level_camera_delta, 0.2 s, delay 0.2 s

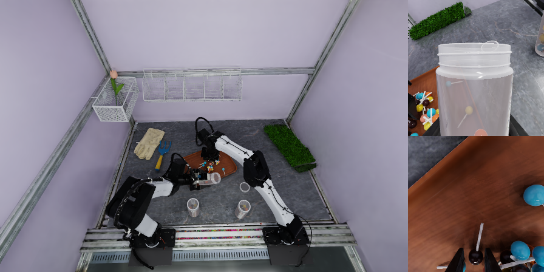R 26 877 537, -11 99 12, 98 12 -15, 23. L 20 812 376, 90 40 17, 5 31 -95, 55. Camera 894, 0 77 64, 100 0 0

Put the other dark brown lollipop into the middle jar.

R501501501500500499484 L500500500500500500486
